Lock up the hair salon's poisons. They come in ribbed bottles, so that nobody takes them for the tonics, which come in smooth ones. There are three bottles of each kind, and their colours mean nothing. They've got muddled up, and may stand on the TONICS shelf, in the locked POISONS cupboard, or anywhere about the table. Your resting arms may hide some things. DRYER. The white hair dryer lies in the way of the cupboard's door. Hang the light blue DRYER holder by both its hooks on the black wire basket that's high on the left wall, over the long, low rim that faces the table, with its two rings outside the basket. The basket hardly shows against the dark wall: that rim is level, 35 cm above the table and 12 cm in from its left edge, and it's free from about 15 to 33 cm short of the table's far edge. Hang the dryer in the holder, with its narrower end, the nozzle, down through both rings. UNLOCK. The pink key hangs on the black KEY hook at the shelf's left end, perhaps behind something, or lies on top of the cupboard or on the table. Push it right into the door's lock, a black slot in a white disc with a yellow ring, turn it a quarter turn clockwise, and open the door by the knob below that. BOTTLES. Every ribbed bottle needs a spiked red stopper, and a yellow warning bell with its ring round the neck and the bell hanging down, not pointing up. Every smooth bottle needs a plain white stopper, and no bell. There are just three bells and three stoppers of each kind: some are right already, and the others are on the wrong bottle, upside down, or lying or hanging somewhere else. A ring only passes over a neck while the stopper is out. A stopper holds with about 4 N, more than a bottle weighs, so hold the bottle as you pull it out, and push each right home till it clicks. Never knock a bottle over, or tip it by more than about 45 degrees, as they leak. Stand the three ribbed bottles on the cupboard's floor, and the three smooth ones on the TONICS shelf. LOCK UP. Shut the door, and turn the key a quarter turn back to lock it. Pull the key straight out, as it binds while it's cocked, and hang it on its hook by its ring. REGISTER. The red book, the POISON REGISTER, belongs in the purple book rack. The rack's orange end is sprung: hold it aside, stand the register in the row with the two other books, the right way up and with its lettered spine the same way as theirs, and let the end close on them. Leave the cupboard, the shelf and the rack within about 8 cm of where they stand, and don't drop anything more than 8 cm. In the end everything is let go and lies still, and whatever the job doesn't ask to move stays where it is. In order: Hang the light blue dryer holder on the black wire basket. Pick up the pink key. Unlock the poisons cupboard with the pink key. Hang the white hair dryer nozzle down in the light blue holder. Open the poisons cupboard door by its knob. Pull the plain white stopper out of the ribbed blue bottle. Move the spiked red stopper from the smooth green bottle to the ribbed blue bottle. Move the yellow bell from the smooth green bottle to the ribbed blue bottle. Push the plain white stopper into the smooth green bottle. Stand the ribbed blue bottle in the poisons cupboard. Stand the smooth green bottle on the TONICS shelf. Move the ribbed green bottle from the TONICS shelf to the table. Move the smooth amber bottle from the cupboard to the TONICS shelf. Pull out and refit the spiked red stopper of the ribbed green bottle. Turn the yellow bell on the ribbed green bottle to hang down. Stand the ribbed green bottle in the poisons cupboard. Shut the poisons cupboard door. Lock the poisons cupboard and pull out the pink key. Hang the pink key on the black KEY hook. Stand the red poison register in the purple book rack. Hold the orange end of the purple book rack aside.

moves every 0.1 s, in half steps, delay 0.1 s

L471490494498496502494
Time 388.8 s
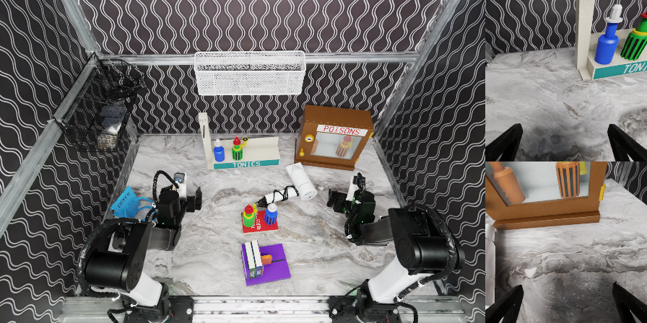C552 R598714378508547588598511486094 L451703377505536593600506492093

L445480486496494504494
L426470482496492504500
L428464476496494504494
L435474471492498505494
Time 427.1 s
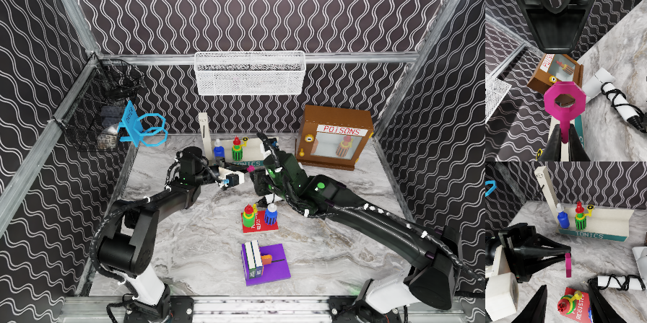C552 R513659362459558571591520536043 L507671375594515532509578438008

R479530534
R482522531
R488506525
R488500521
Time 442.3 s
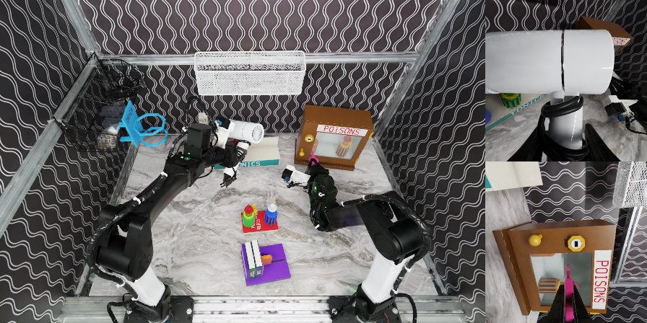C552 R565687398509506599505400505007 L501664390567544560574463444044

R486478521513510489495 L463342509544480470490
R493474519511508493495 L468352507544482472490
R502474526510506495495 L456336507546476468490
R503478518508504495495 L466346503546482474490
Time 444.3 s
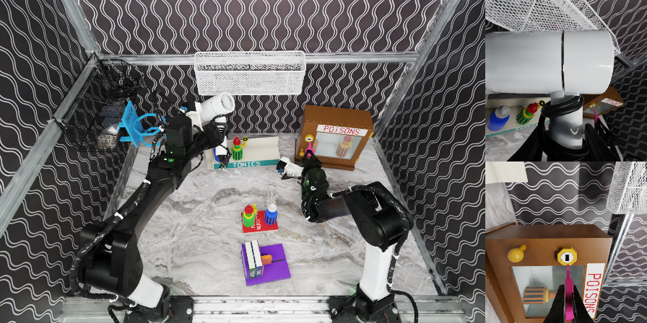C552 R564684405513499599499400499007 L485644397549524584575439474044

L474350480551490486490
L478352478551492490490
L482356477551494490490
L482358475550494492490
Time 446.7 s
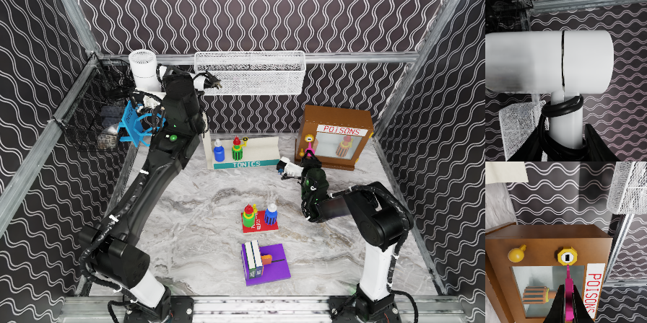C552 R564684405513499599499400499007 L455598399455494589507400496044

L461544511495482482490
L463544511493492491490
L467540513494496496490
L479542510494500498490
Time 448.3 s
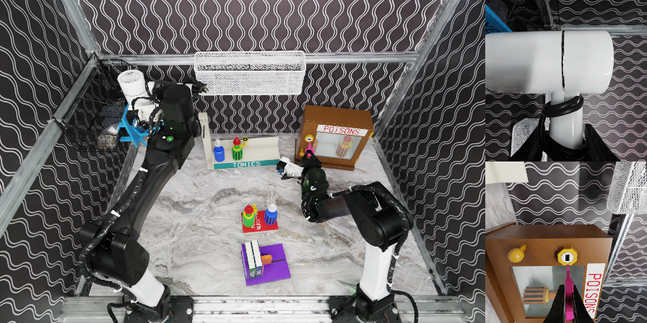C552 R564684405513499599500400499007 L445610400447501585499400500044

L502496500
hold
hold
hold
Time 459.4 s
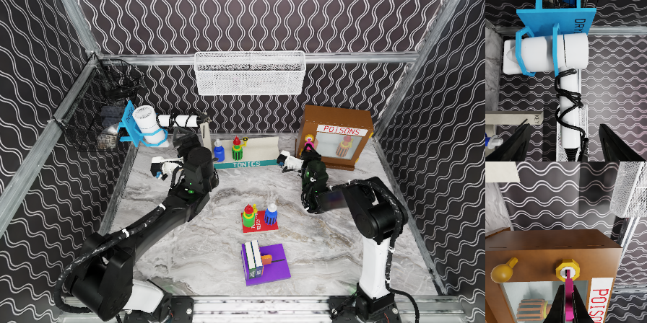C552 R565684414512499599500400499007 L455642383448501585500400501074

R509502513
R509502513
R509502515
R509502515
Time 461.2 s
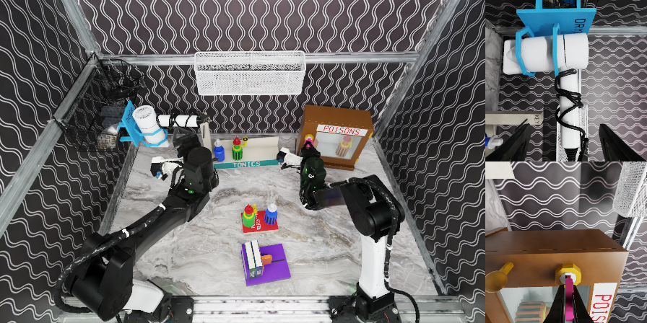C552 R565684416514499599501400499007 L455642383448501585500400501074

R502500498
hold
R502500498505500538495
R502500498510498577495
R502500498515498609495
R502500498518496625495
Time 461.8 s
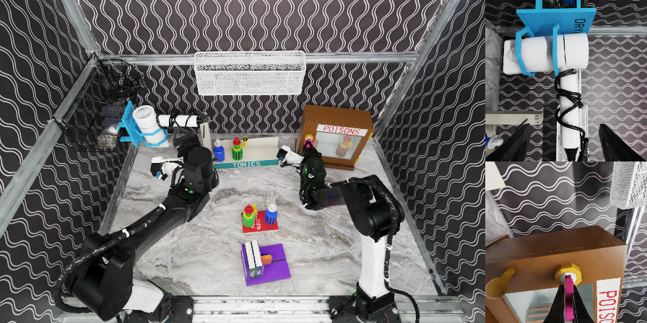C552 R565684416514498599527404495007 L455642383448501585500400501074

R502502498518496631495
R502502498519496635495
R500504498517496637495
R500504498517494639495
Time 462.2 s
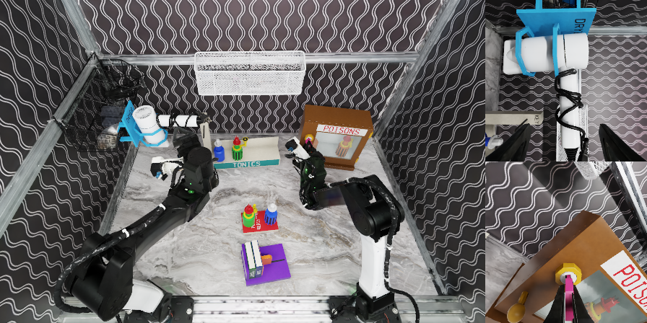C552 R565683416515498599578439487007 L455642383448501585500400501074

R500506500517494639495
R498506500517494639495
R496506500512494601495
R496506500507494562495
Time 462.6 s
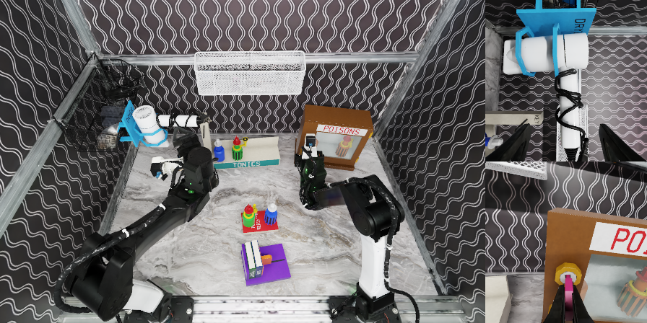C552 R566683416516497599599500484007 L455642383448501585500400501074

R494506500502494530495
R494506500499494514495
R494506500498494506495
R494506500498494502495
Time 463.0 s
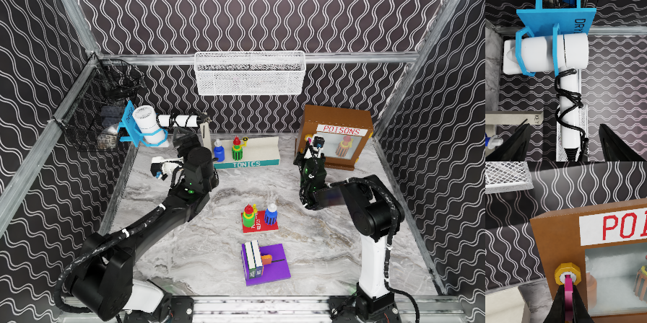C552 R566683416516497599598513484007 L455642383448501585500400501074

R494508500
R494506500
R498504500498498500535
R500502498500500500535
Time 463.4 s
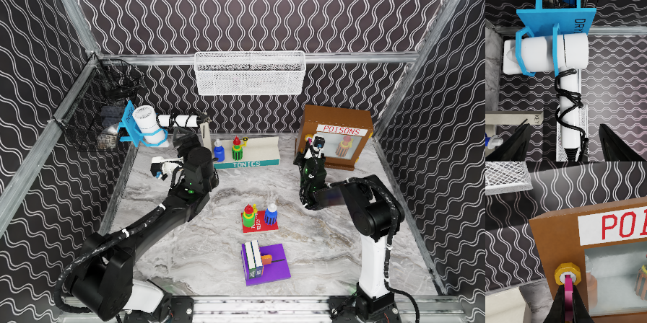C552 R566683416516497599598514485028 L455642383448501585500400501074

R502500498500500500524
hold
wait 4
R498502470
R491502441
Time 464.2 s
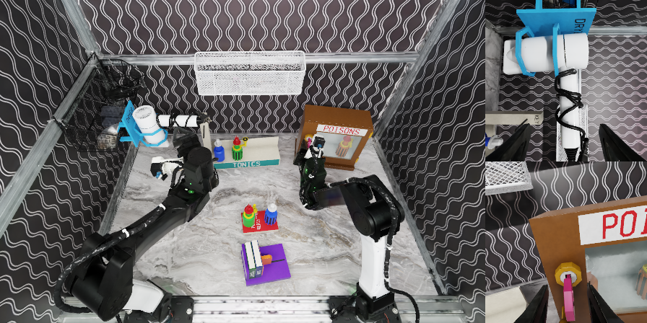C552 R566685414516499599598513485040 L455642383448501585500400501074

R492500426499502486500
R486476429502502478500
R491460457505504465500
R498466476504506456500
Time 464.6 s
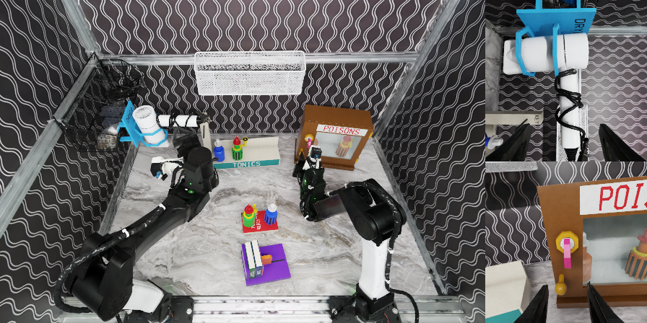C552 R563689406514502599599503486040 L455642383448501585500400501074

R499488490500506448500
R498506494496506444500
R492524499493504442505
R490540503491504441505
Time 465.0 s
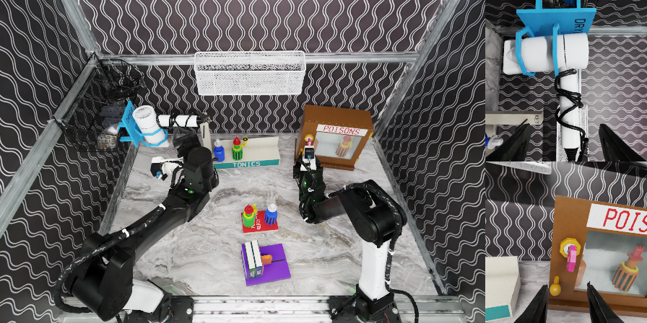C552 R563689405515500599597479485043 L455642383448501585500400501074

R491538507491504441500
R489526509495504440500
R489512511497502442500
R491510511499502442500
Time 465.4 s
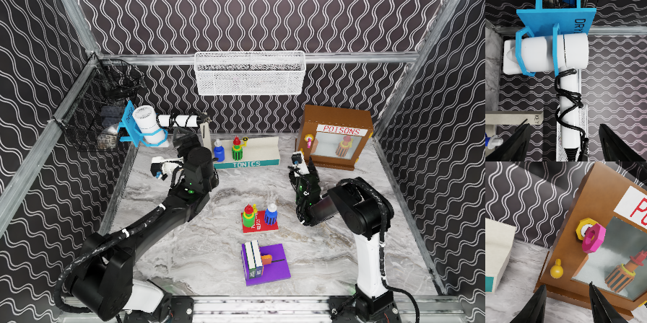C552 R562698407516502599586451487045 L455642383448501585500400501074

R494502506501502458500
R494502506499502458500
R494500504499502458500
R494498504501502464500
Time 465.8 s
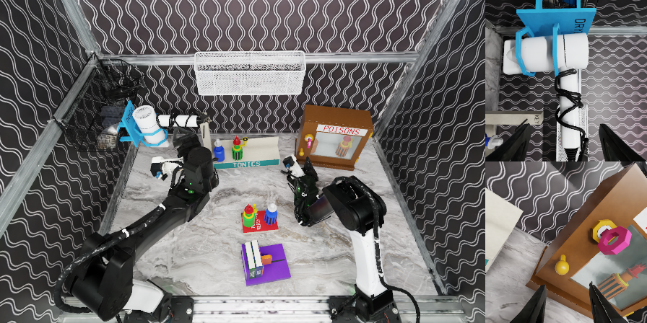C552 R561700408516501599572431489045 L455642383448501585500400501074

R496504504499502462500
R496506504499502458500
R496502504499502464500
R498502506499502458500
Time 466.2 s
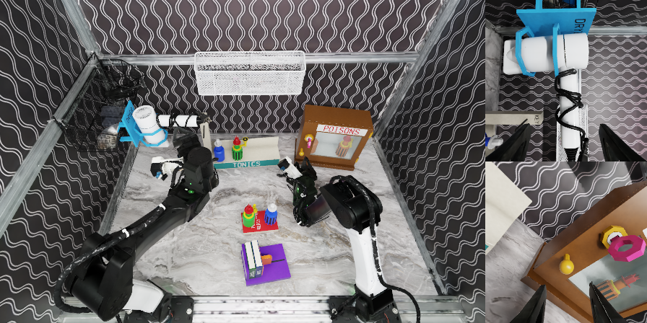C552 R561703409516501599559420491045 L455642383448501585500400501074

R498502506496502454500
R500498506499502464500
R500496504500502476500
R500492502503502488500
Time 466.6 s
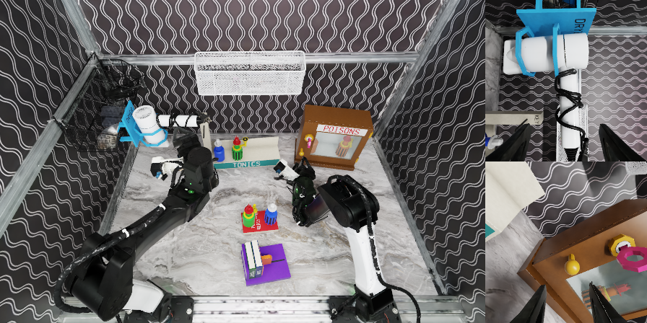C552 R561704409516501599544410494045 L455642383448501585500400501074

R500492500504500494500
R500492500
R500494500
hold
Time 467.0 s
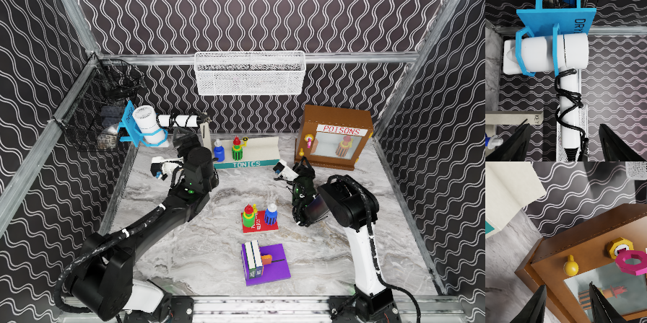C552 R561703410516500599542409493045 L455642383448501585500400501074

hold
hold
R503498516
R506498530
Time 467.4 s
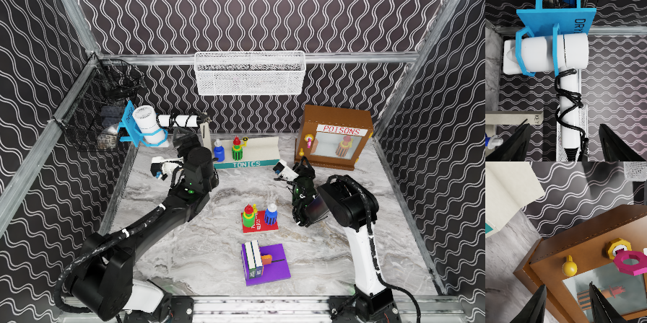C552 R561703410516499599542409492045 L455642383448501585500400501074

R505500536
R506508526
R504514520494496498500
R499516516492494497500
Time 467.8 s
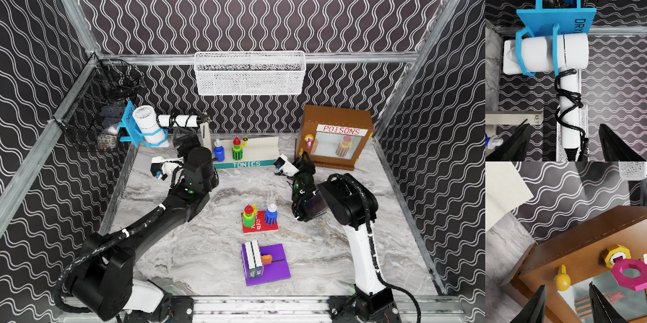C552 R562701414517496598543410489045 L455642383448501585500400501074

R500514520494494496500
R502512522494496498500
R502514520494496498500
R502514520494496498500
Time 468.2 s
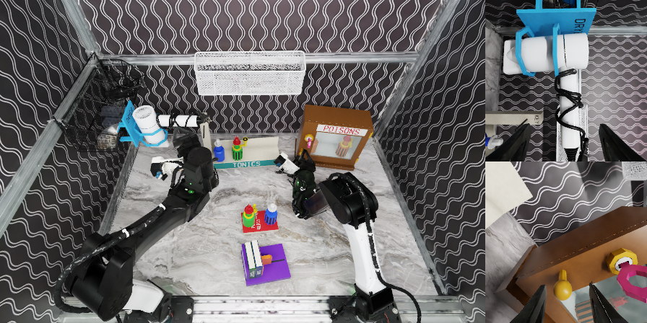C552 R562700417516496599543410490045 L455642383448501585500400501074

R499514514494496498500
R499514510494496498500
R498514504494498498500
R498514504494498498500
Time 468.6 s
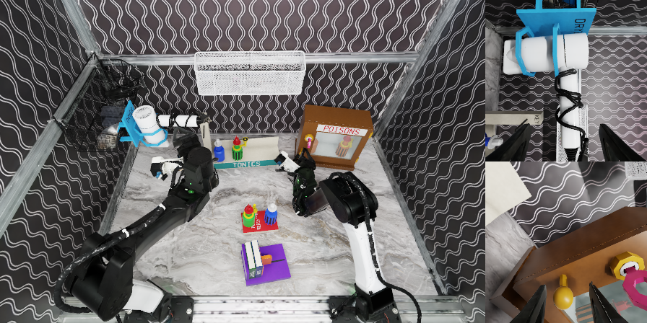C552 R562701419515496599542410490045 L455642383448501585500400501074

R498512504494498498500
R498512504494498498500
R498512502
R500508502
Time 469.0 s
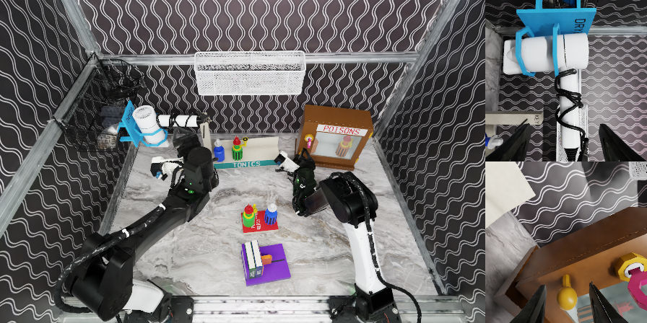C552 R562702419515498599542409492045 L455642383448501585500400501074

hold
hold
hold
hold
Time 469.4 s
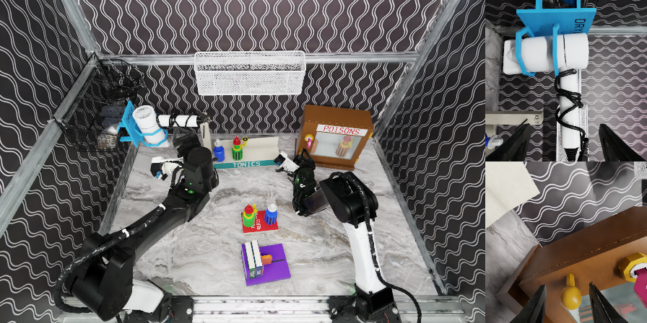C552 R562703419514499599541409493045 L455642383448501585500400501074

R500498500500500502470
R500498500500500502470
R500498500500500502484
R498502498500500500495
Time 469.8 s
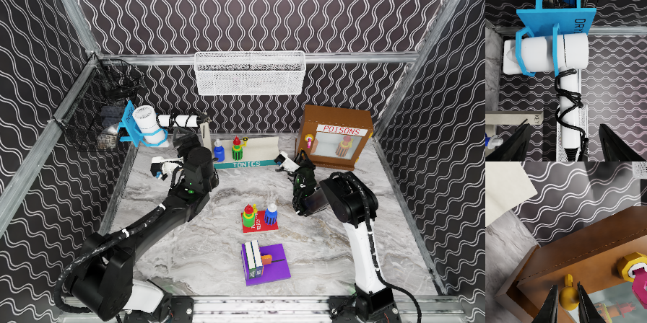C552 R562702419515498599542409492020 L455642383448501585500400501074

R498502498500500500495
R498502498500500500495
R498502498500500500505
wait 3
R500502480498492500500
R501502460498482500500
R505504431494476498500
R505504413490474499500
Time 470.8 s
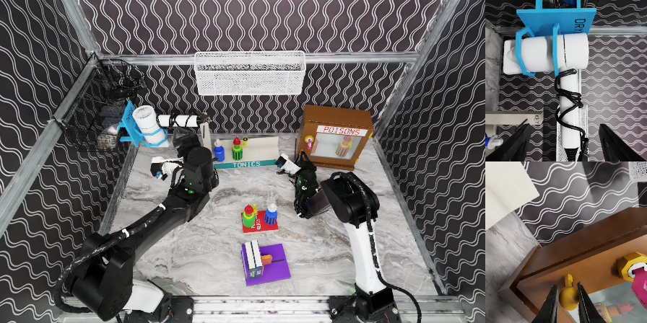C552 R562702415508498600543410495020 L455642383448501585500400501074

R508504419488478499500
R514506421486480497500
R520506418484484495500
R522506420484486495500
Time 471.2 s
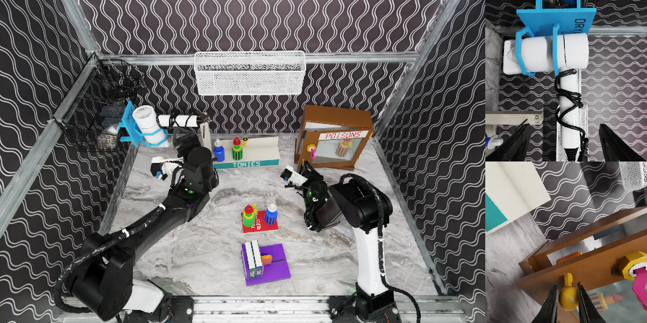C552 R564702402496503600543410504020 L455642383448501585500400501074

R530508419483486493500
R536508421483484491500
R536508425483486491500
R544508426483488489500
